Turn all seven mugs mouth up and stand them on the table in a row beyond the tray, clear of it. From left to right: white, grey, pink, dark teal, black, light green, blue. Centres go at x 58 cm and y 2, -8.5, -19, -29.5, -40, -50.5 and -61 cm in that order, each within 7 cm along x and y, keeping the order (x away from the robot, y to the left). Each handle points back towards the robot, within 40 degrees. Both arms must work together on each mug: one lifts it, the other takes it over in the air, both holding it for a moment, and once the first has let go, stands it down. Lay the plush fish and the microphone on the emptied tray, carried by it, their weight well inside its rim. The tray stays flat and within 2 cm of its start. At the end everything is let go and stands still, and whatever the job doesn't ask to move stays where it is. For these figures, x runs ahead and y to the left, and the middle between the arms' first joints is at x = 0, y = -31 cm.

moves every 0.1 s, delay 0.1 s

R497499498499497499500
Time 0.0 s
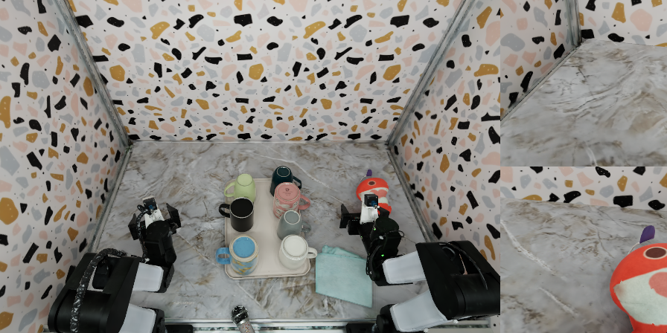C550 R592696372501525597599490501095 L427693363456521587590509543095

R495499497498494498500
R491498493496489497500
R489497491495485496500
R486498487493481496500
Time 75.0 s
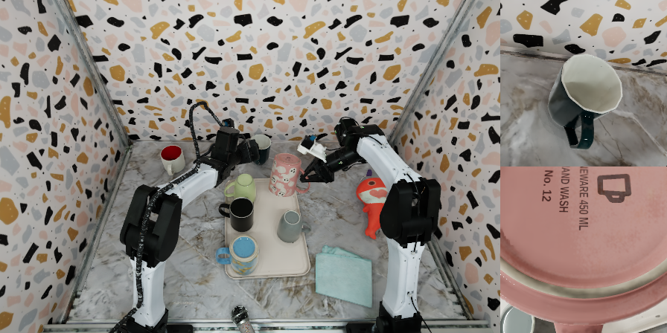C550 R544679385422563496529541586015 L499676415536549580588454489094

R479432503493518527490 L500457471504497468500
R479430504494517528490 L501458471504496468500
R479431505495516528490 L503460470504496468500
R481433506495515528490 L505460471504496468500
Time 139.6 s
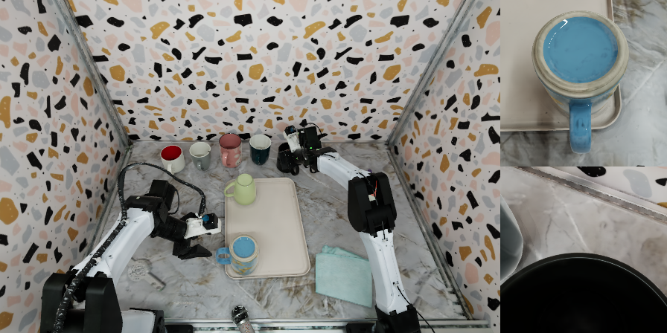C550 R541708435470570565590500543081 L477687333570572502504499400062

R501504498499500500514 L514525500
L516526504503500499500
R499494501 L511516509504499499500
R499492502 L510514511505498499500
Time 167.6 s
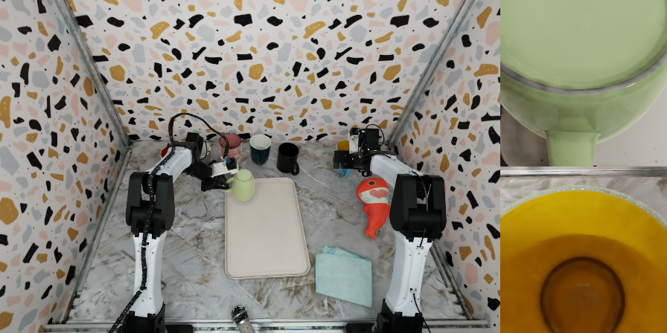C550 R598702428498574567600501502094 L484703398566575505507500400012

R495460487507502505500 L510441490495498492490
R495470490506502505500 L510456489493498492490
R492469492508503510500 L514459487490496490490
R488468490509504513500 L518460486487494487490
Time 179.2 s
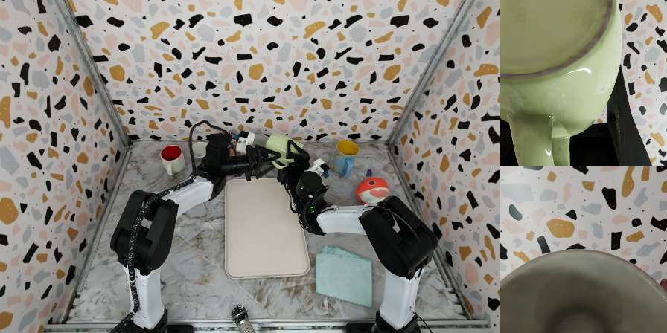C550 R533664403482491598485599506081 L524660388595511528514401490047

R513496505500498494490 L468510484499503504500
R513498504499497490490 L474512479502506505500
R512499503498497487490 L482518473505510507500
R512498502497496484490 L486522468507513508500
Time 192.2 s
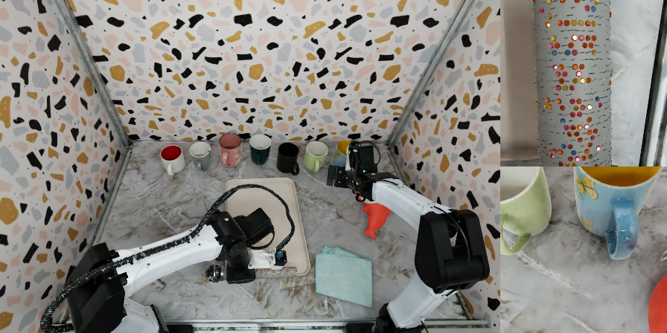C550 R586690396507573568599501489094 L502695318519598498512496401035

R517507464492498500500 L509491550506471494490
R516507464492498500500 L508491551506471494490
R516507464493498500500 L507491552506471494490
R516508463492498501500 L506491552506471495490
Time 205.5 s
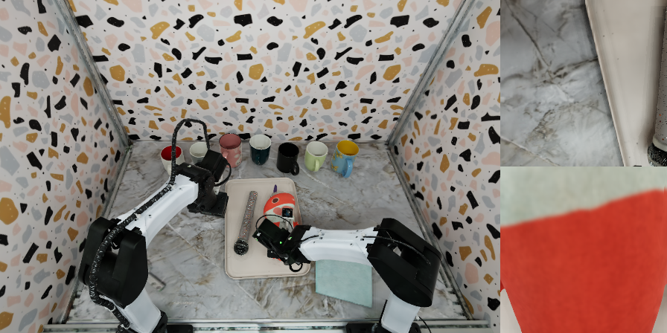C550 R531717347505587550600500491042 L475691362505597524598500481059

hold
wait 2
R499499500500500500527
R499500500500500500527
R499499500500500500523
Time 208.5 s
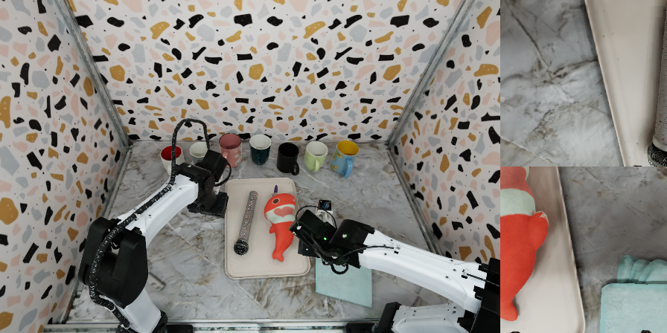C550 R552691337506586551599500489067 L475691362505597524598500481059

R511501492498497500500
R507501493497497500500
R504503494497497500500
R502504495497497500500
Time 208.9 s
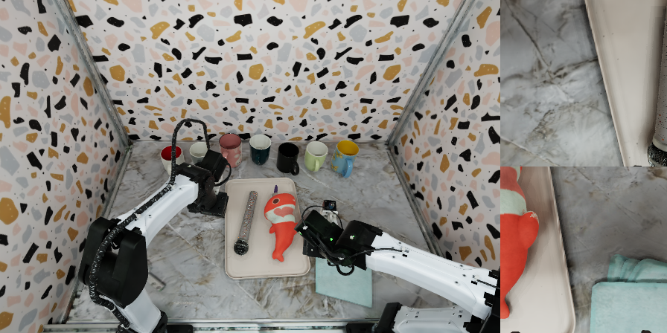C550 R554690336506586551599500489067 L475691362505597524598500481059

R501503495498497500500
R501503495498498500500
R501503495498498500500
R501503496
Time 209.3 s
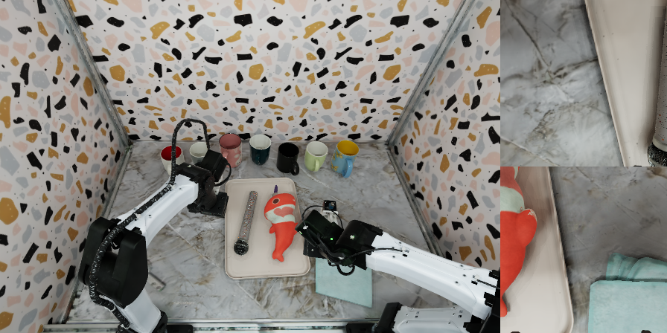C550 R555690336506586550599499490067 L475691362505597524598500481059

R500502497
hold
hold
hold
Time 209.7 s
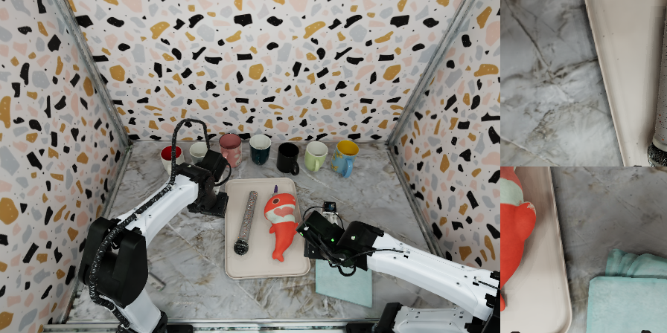C550 R555691335505587549600499491067 L475691362505597524598500481059

hold
hold
hold
hold
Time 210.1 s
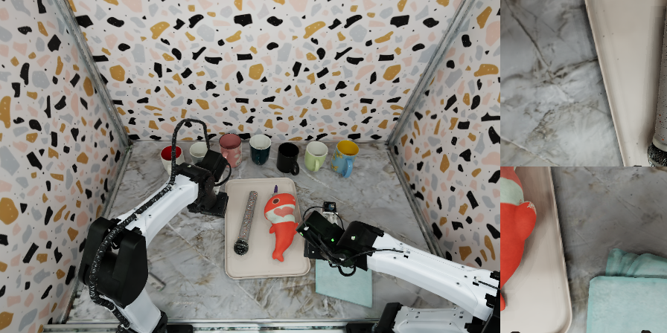C550 R555691335505587549600499491067 L475691362505597524598500481059

hold
hold
hold
hold
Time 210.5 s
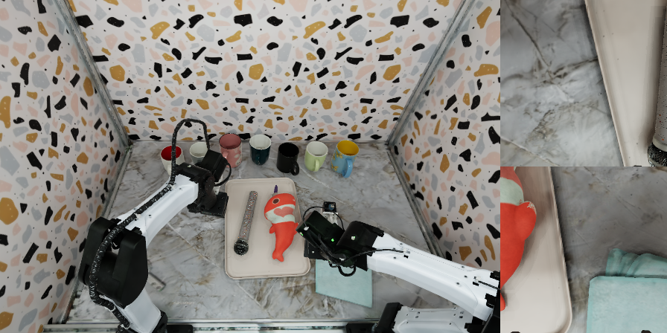C550 R555691335505587549600499491067 L475691362505597524598500481059

hold
hold
hold
hold
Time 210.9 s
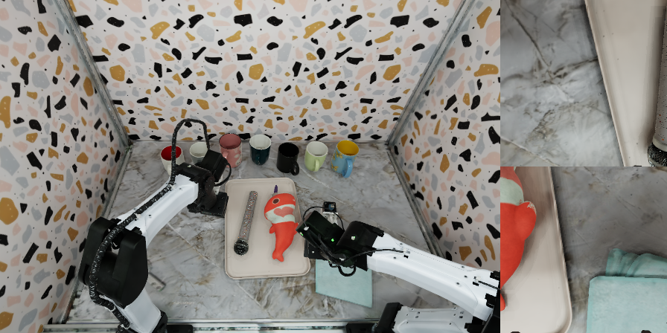C550 R555691335505587549600499491067 L475691362505597524598500481059

done
